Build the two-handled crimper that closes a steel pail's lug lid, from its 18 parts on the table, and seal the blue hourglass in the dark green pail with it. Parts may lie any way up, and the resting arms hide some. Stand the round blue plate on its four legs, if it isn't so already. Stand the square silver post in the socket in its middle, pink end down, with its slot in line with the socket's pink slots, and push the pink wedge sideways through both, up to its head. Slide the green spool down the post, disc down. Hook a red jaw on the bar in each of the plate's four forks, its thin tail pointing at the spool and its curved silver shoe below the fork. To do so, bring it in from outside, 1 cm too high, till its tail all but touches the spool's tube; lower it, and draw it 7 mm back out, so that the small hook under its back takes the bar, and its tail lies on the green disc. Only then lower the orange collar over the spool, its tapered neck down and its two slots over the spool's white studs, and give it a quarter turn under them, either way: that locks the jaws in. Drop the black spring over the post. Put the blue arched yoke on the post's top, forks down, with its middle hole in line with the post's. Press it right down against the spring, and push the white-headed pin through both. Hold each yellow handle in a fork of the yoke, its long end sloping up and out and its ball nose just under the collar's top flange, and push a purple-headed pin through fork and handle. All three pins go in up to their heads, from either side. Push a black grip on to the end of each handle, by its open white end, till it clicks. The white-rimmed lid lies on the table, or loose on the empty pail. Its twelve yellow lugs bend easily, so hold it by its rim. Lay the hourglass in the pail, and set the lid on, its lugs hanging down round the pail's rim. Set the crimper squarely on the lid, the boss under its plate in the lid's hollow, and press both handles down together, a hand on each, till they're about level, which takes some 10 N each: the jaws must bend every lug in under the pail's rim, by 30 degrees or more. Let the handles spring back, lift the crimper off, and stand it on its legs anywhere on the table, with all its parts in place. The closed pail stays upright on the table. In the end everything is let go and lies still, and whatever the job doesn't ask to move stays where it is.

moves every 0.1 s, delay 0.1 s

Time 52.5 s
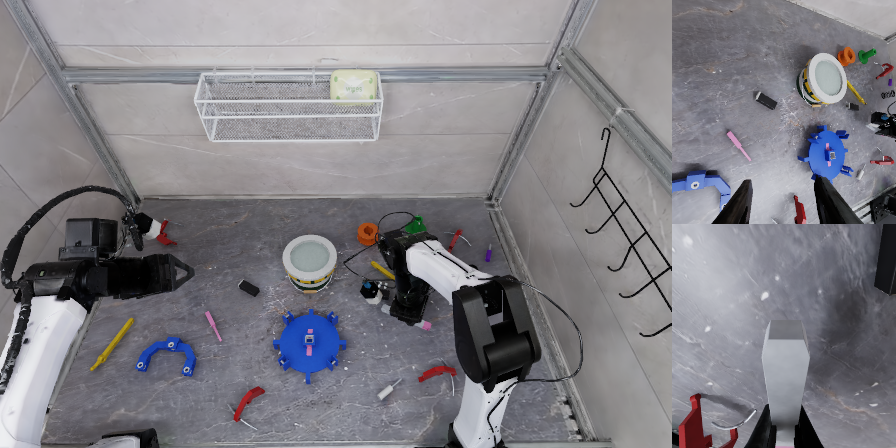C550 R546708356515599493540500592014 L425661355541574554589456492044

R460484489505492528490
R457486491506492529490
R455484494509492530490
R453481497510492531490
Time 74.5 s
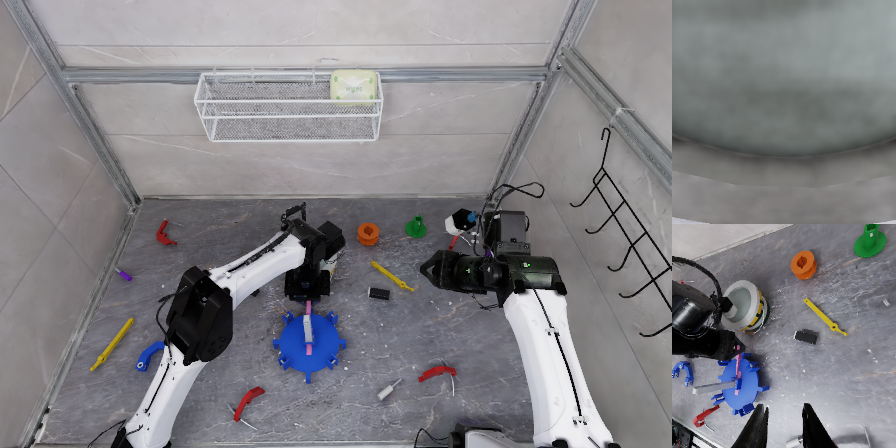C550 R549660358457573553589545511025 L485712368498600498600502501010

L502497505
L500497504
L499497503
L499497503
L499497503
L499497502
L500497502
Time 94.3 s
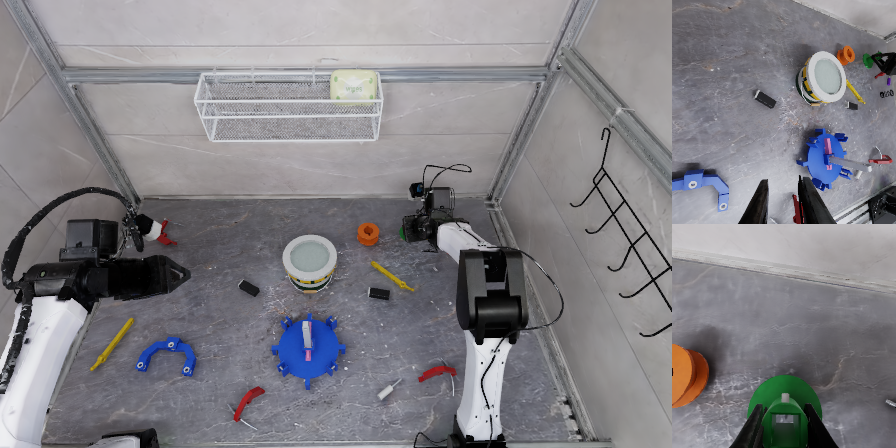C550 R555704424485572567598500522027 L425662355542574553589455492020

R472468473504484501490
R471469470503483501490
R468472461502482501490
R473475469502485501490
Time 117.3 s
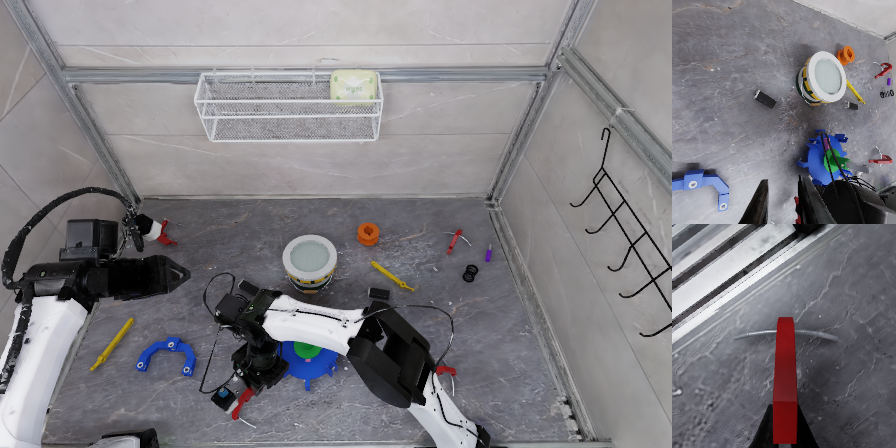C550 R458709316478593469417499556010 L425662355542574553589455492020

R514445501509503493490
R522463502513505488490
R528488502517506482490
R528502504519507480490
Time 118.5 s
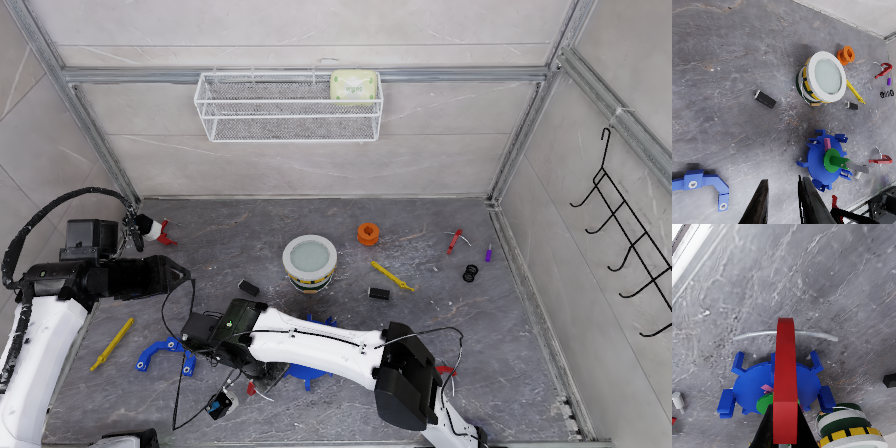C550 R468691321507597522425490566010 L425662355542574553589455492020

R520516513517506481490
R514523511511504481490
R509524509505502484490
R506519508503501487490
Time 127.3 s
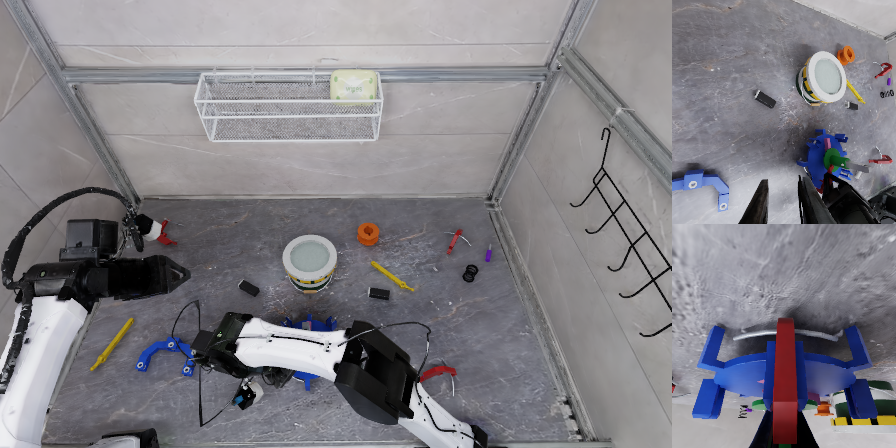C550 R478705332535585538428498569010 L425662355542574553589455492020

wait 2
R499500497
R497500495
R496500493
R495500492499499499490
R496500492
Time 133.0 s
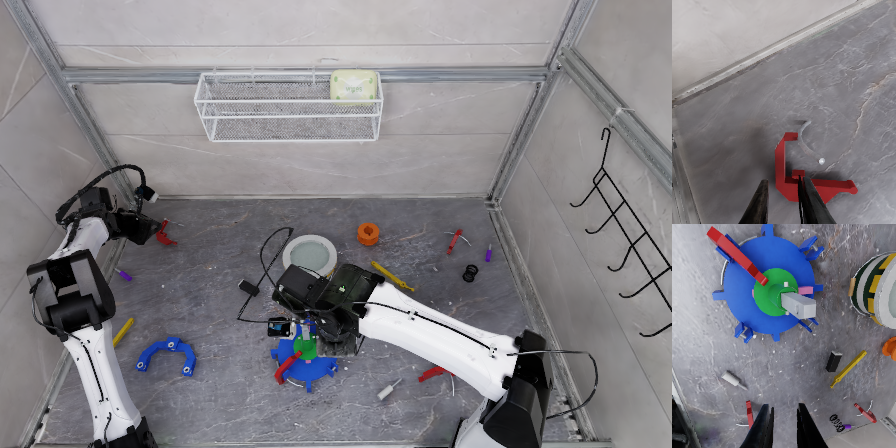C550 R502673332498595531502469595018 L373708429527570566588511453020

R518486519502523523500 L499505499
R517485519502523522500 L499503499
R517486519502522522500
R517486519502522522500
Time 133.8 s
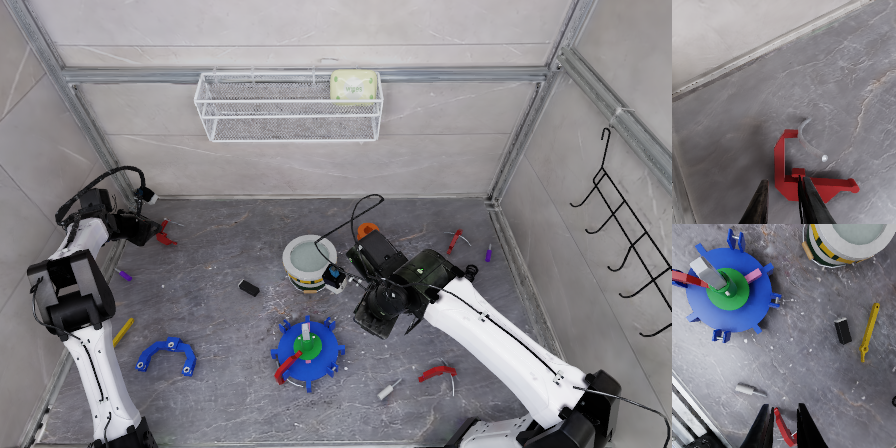C550 R519670340481594529553485584018 L372709428527571565588509453020

R517485521503522521500
R518485521503521521500
R519484520503521521500
R519483520504521521500
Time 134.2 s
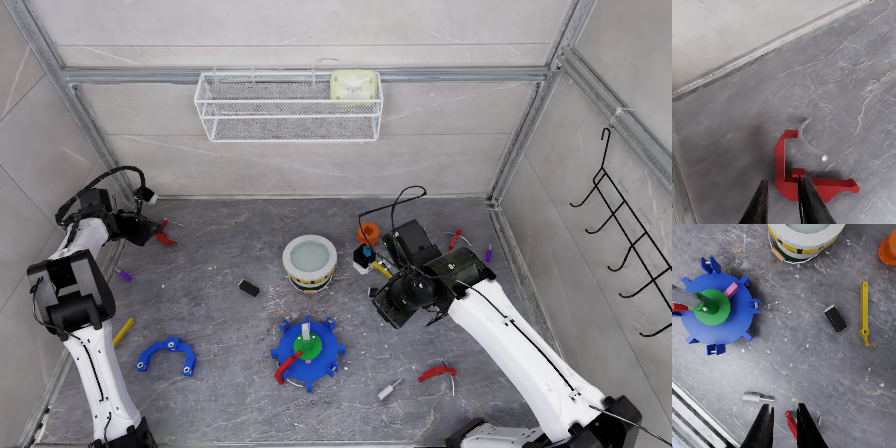C550 R527668344473591531572498569018 L372709428527570565588509453020

R518483520504521520500
R519484520504521520500
R519484521504521520500
R521484521505521519500
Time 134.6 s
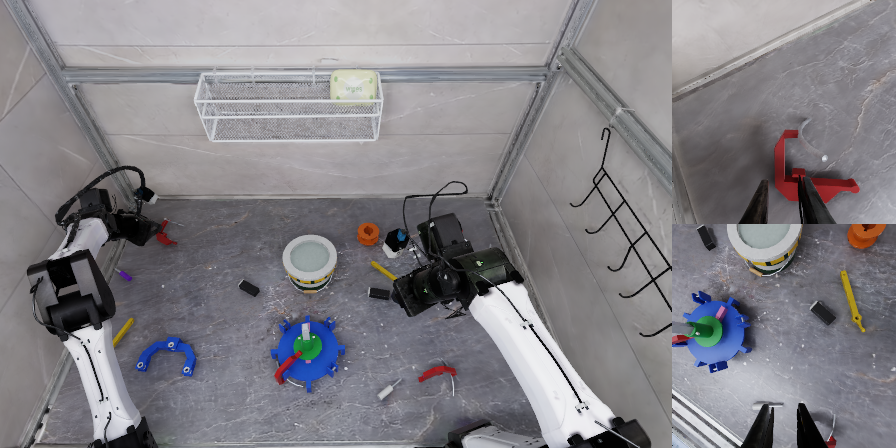C550 R535667348466587535585513550018 L372709428527570565588509453020

R521482521505521519500
R513484516506514514500
R512484516507513513500
R511485515507512512500
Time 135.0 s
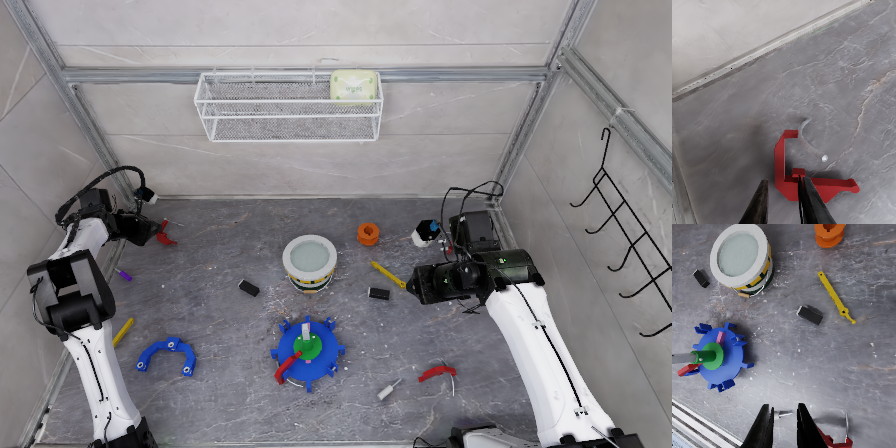C550 R541665352461583539591528531018 L372709428527570565588509453020

R514485516507514511500
R511486514507510508500
R509487513507509507500
R509487512508508506500
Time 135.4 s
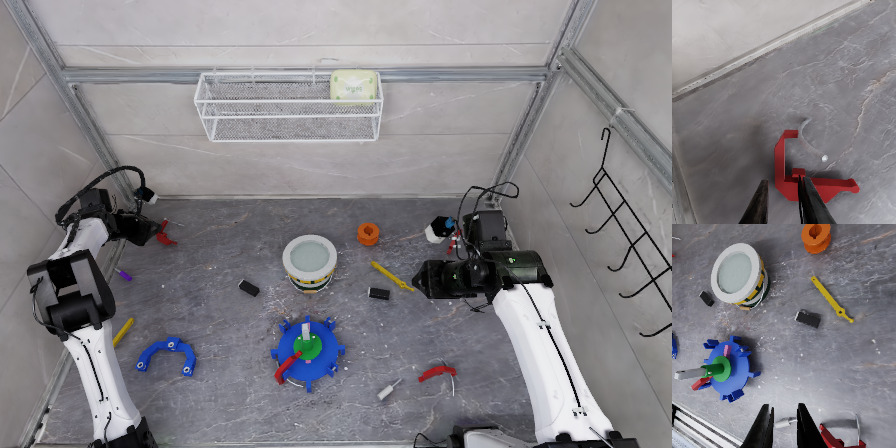C550 R544664353458580542591537520018 L372709428527570565588509453020

R511487513508508506500
R511487513508508506500
R511487513507508506500
R511488513507508505500
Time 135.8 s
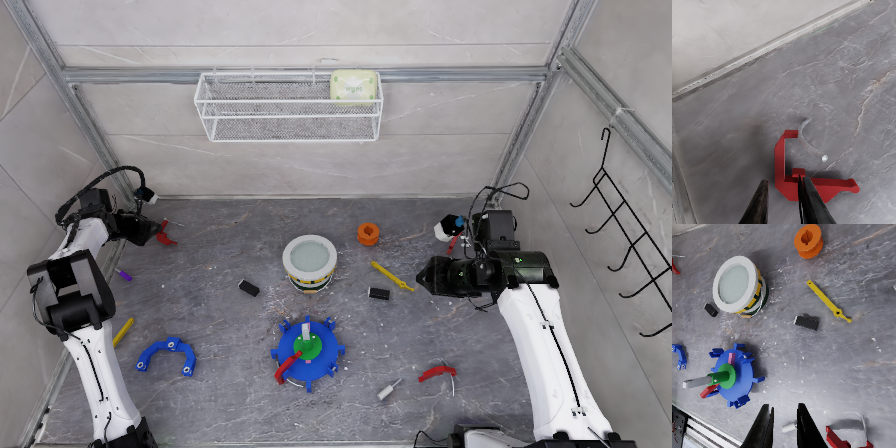C550 R547663355457578545590542513018 L372709428527570565588509453020

R509489511508506504500
R506489511508504502500
R505490510508503501500
R504490509508502500500
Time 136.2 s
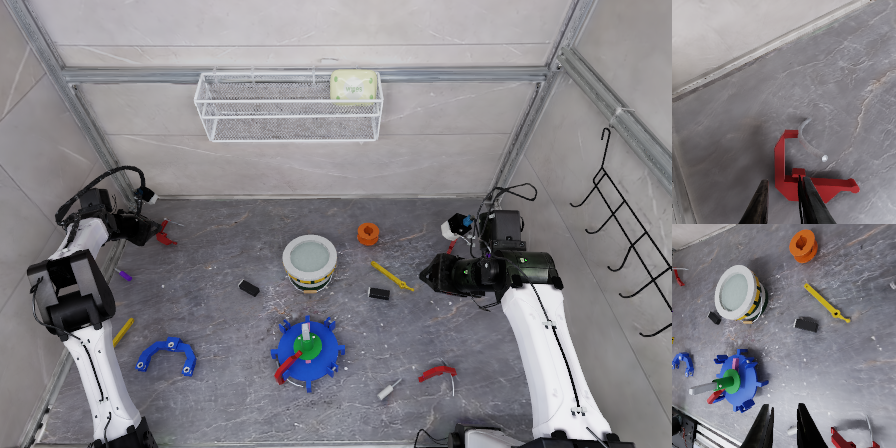C550 R548663355456577546589545509018 L372709428527570565588509453020

R504491509508502500500
R505491509508502500500
R504491508508502499500
R503492506506501499500
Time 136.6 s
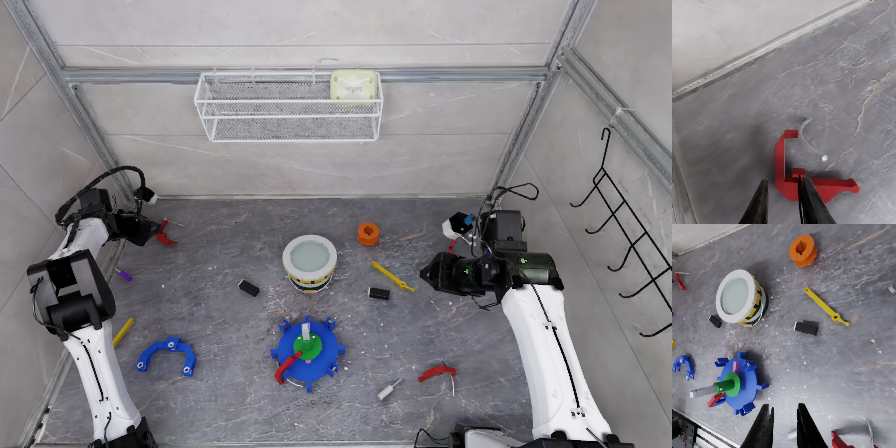C550 R548662356456576549589546509018 L372709428527570565588509453020

R501494504504500499500
R501499503
R501500501
hold
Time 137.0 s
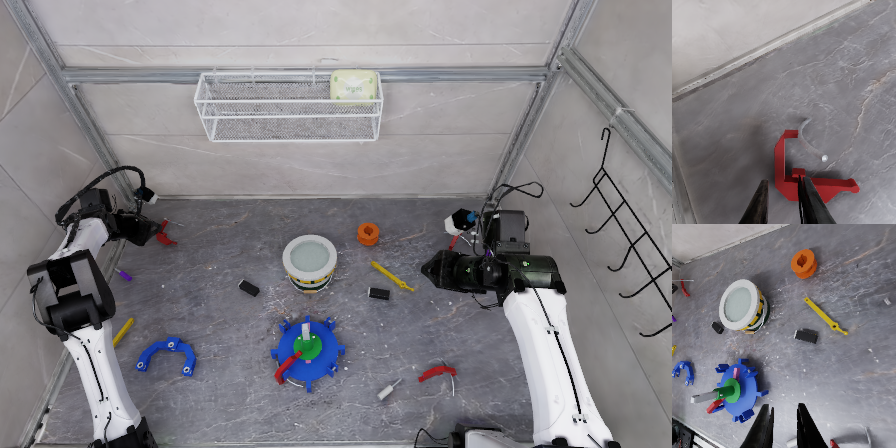C550 R549660358456573552589545511018 L372709428527570565588509453020

hold
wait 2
L502506506500499499500
L503511511
L504515514499498498500
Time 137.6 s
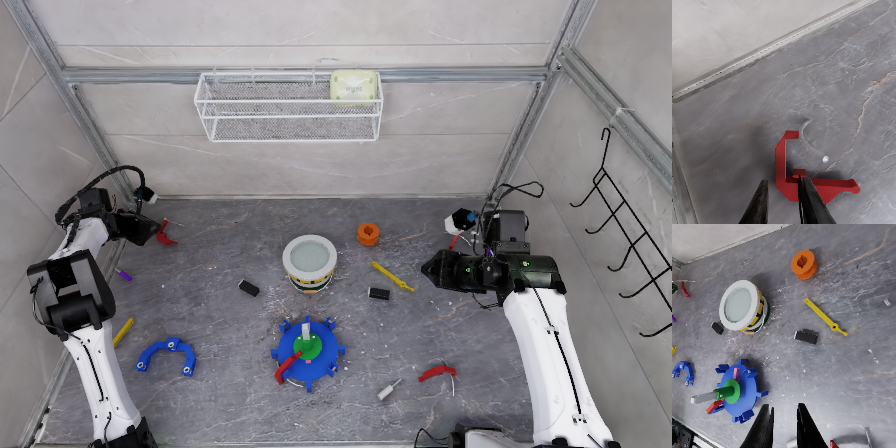C550 R549660358456573552589545511018 L372709429527570566588510453020

L504520512498498498500
L506519509498498498500
L506515507
L505511507
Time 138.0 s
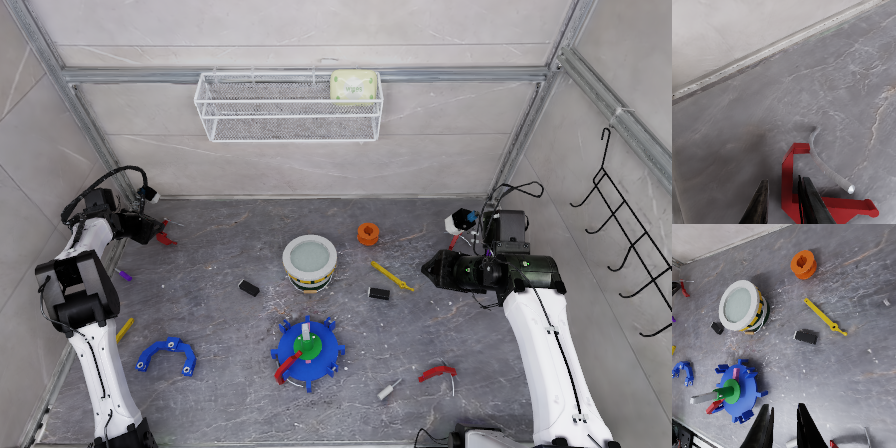C550 R549660358457573552589545511018 L373712432528570566589508454020

L503510509
L504511509
L504514509
L504513506
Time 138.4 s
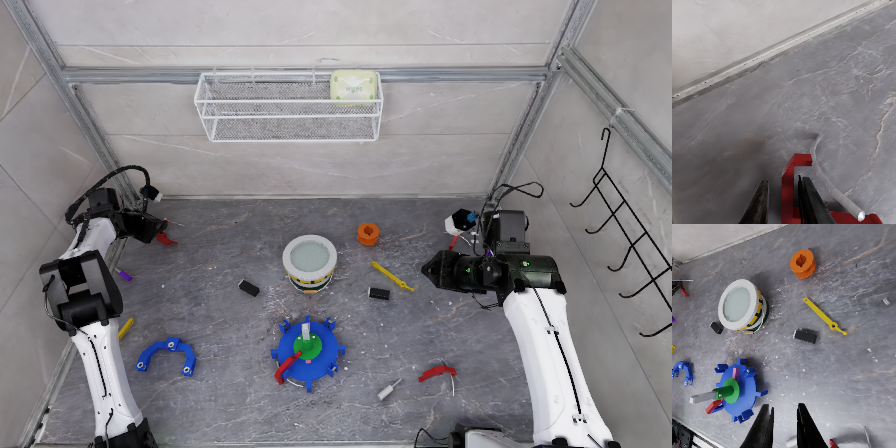C550 R549660358457574552589545510018 L373713434528569566589508455020

L503511504
L501508503
L500506502
L501506502
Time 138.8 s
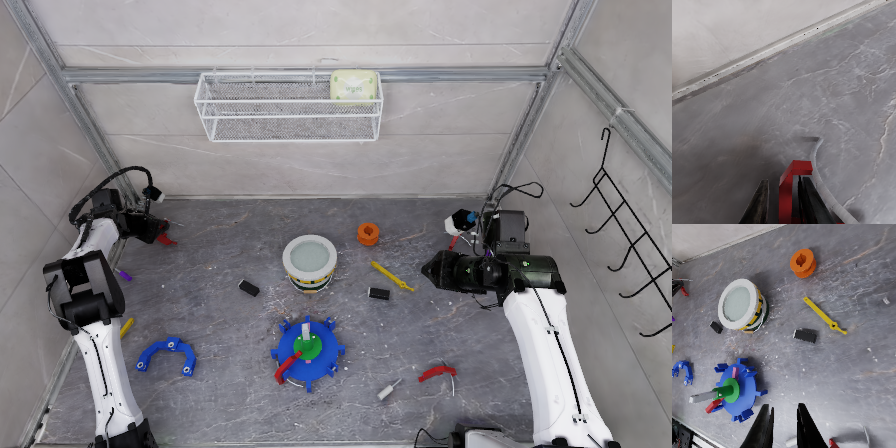C550 R549661357457574552589545510018 L374715435528570566589508455020

L501507502
L501507501
L502507501
L501503500
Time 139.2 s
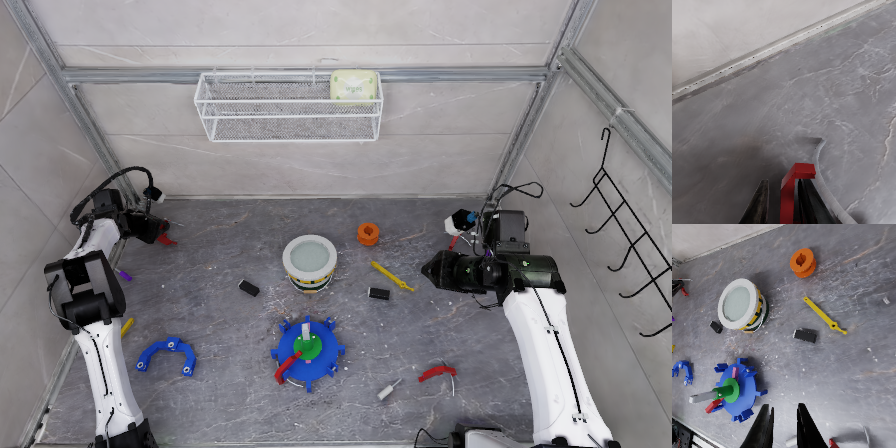C550 R549661358457574552589545510018 L374716435527570566589508455020

hold
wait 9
L500501499499500500495
L501502499499501500495
L500501499499500500495
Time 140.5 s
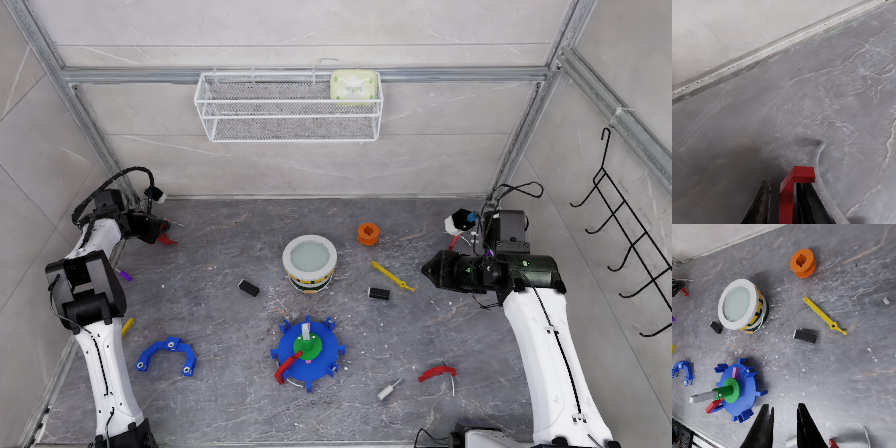C550 R549660358457574552589545510018 L374716436527570566589508456016

L500501500500500500495
L500501499499500500495
L500501499500501500495
L500501500500501500495
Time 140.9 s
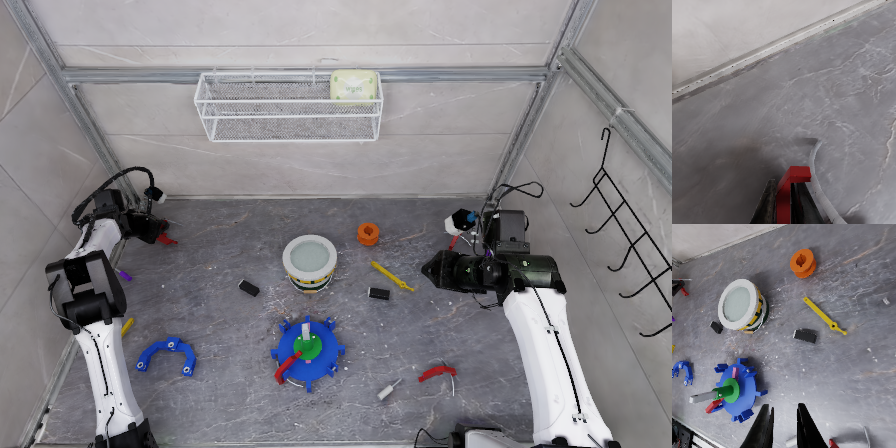C550 R549660358457574552589545510018 L374716436527570566589508456009

L501501500499500500495
L501501500499500500495
L500501500499500500507
hold
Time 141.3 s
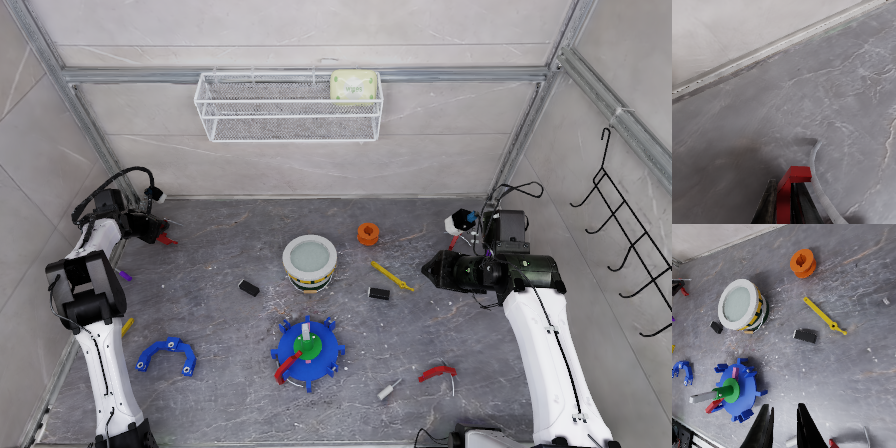C550 R549660358457574552589545510018 L374716436527570566589508455009

hold
hold
hold
hold
R486501505504504500500 L501491498500500500490
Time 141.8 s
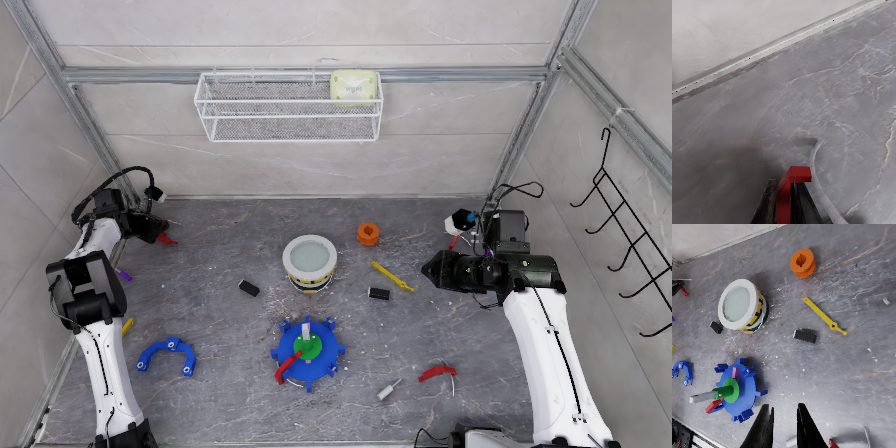C550 R549660358457574552589545510018 L374716436527570566589507455009

R472502509508508501500 L502480497499499499492
R462503511511511501500 L503471496
R461501514514516502500 L515469491495497496492
R465497521516520502500 L527466488493495494492
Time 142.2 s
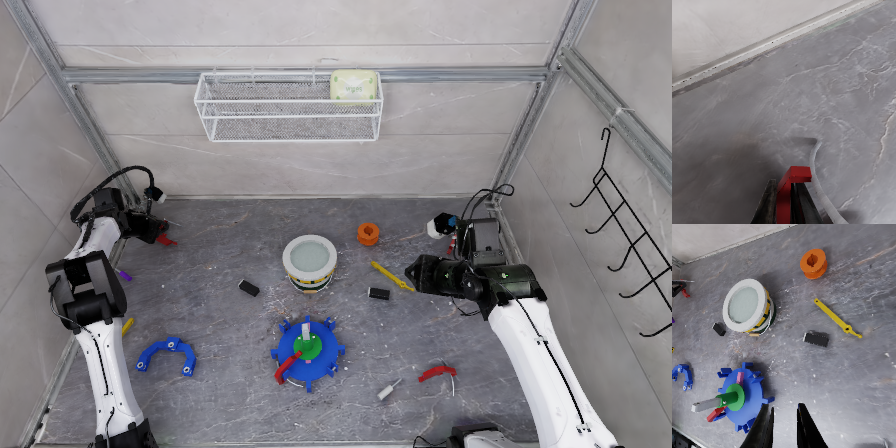C550 R539663358458572556590543511018 L375716434527572563590505456009

R468496524516521502500 L535463485491493492492
R469495525517522503500 L542461482490492491492
R470496526517523503500 L542458482490491490492
R470499525516522503500 L536457483492490490492
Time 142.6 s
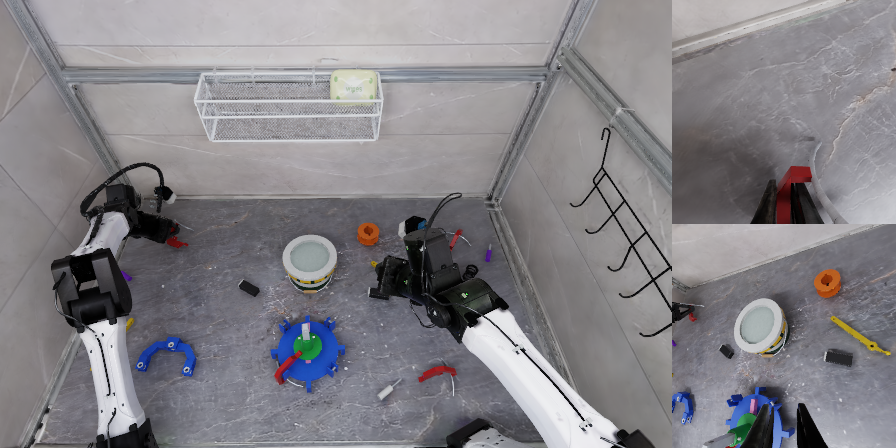C550 R524663361465564569591542507018 L385715430530578554591492460009

R470498524517522503505 L534458483492489490492
R470497523518522504505 L534460481491489490492
R470496521518522504500 L535461482491489490493
R470496520518522504500 L537461481491490489493
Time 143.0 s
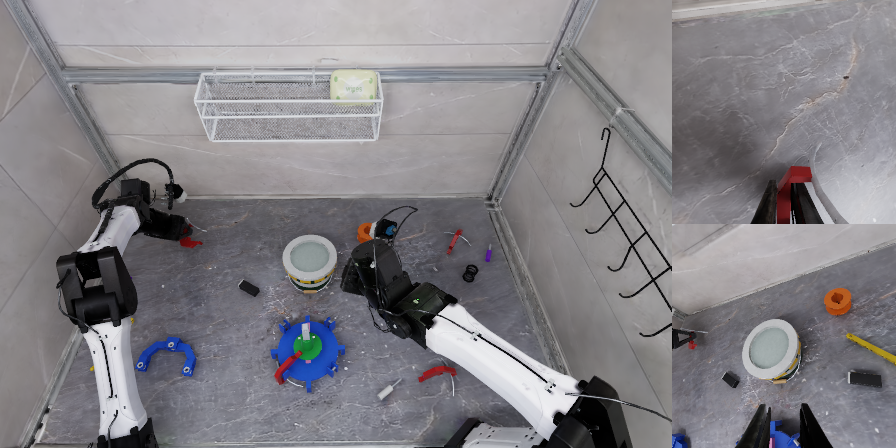C550 R511665366476555580591540500022 L397711425534582546593479470009

R469493519518522505500 L538461480490490489493
R468487518519520506500 L536461480490490489493
R467482518520520507500 L537461479490489489493
R467483517520520507500 L538460480491489489493
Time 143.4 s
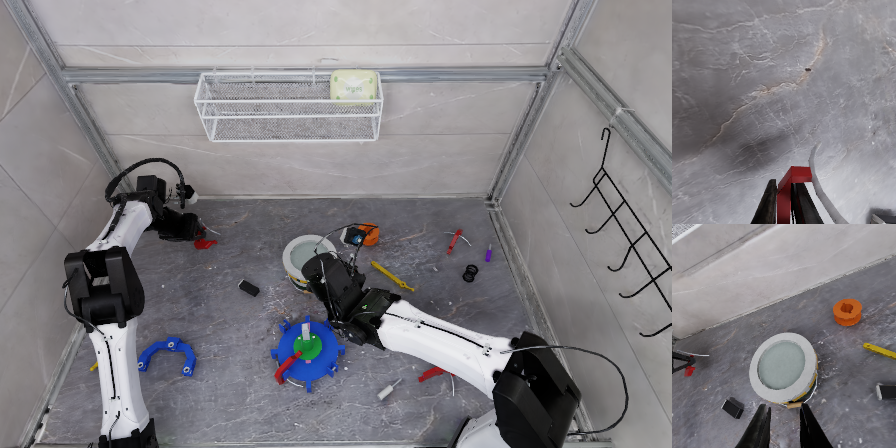C550 R498669370489544589592539492022 L408709419538585536593467481009

R467486515519519506500 L538458480491489489493
R481488509514515505500 L540459479491489488493
R496488504510511505500 L542460478490489487493
R505487501507508505500 L539462479490490487493
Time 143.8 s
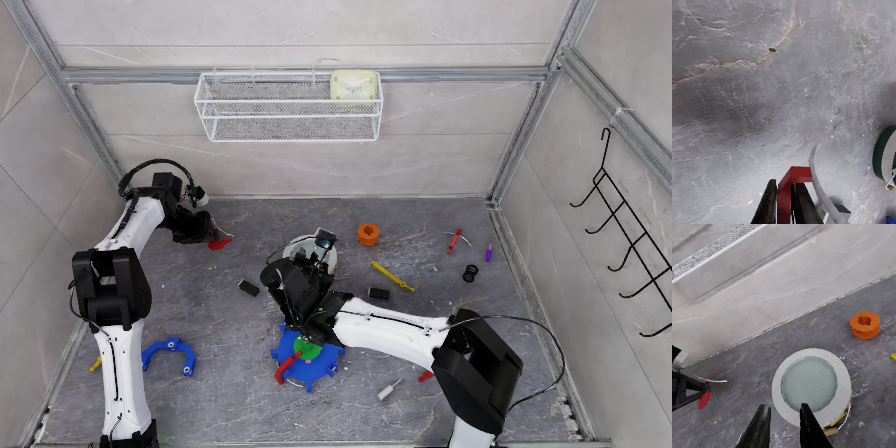C550 R487668374499532595590542486022 L420705414541586529591458494009

R505488500505506504500 L541462478490490486493
R503491499504504504500 L542461477489489486493
R502492499504503503500 L539460479491490487493
R502494499503502503500 L541459478490490486493
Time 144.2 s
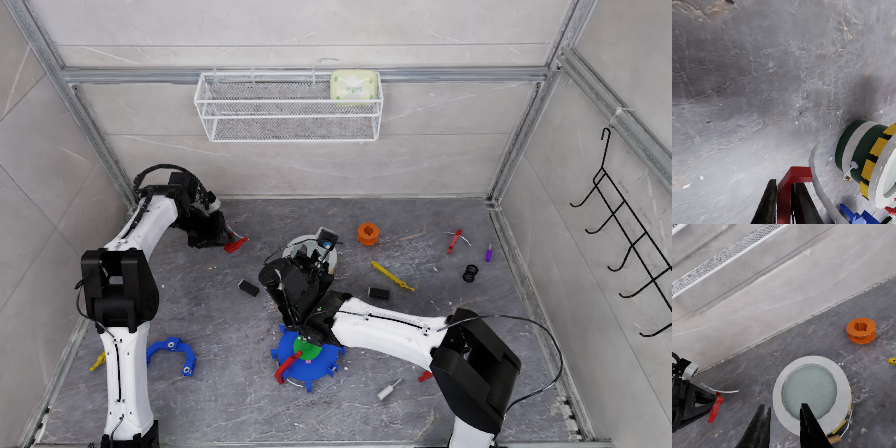C550 R488666375503528596588544484022 L432703408548586520586450509008

R501496498 L542460477489489486493
R500499498 L539462477490490486493
R500501498 L541462476489490486493
R500501498 L542461476489490485493
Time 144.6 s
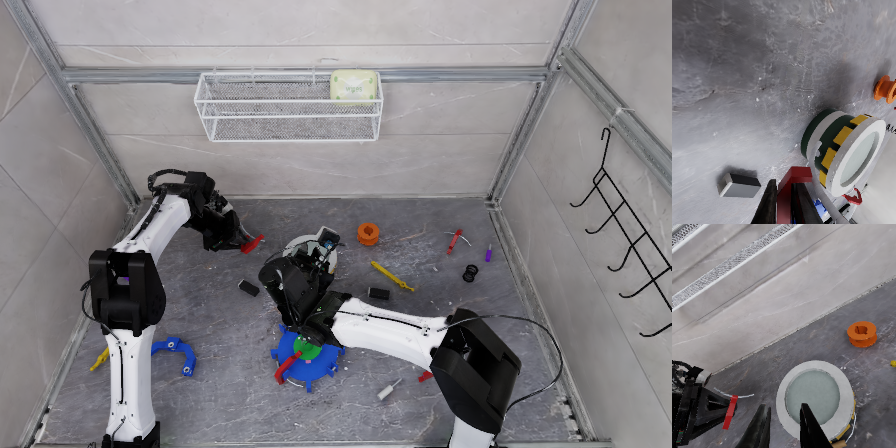C550 R488665375504526596587547483022 L442700404553583515581445521008

R501502498 L539461478490490486493
R501502498 L541461477489490486493
R501502499 L542461478489489485493
L539461480490490486493
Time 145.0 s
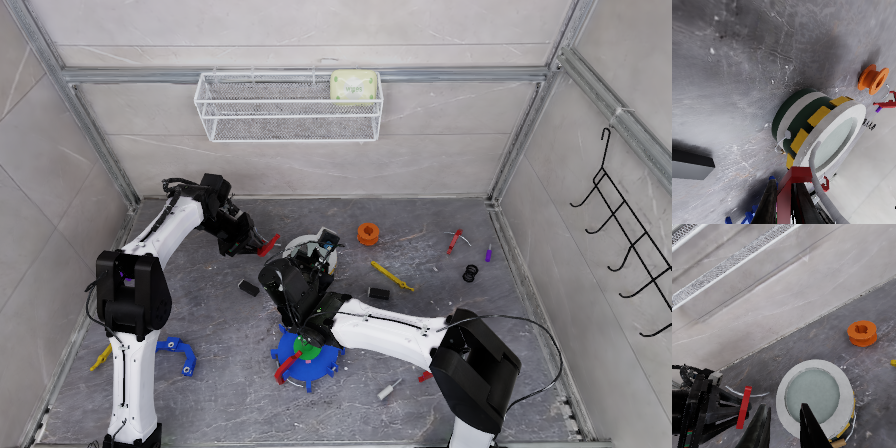C550 R488666375504526596587547484022 L456697397561579507572442538008

L540461480490490485493
L540460482491489485493
L538461482492490485493
L528462488495492488493
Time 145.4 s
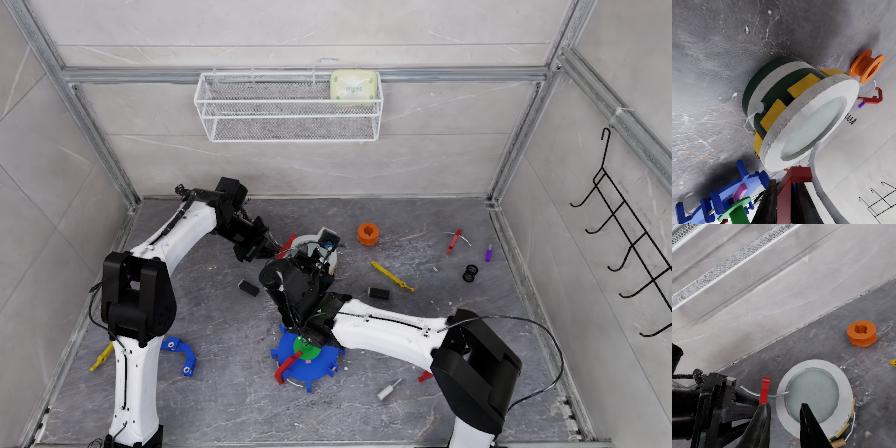C550 R488665374504526596587547484022 L468694391567574502562442553008

L524462491497493489493
L520464492498494489493
L519465491498495490493
L517466491499496490493
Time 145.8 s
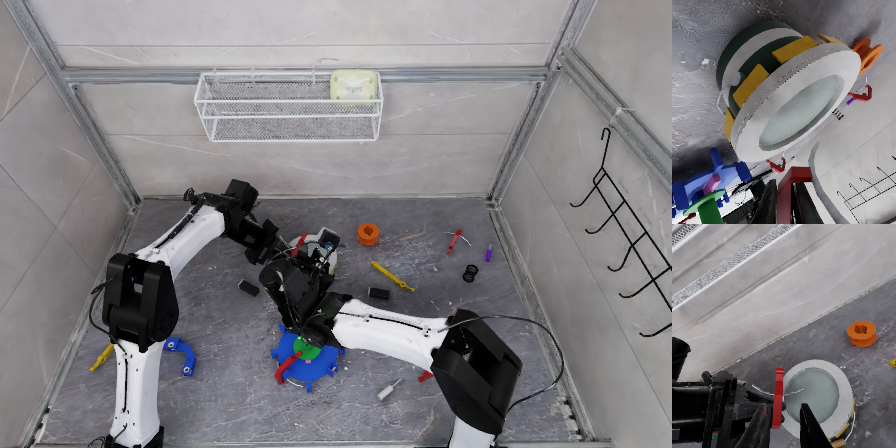C550 R488665374504526596587547484022 L475692388571570500555444562008

L517466491500497491493
L515467491501497491493
L513467492501497492493
L512467493502497492493
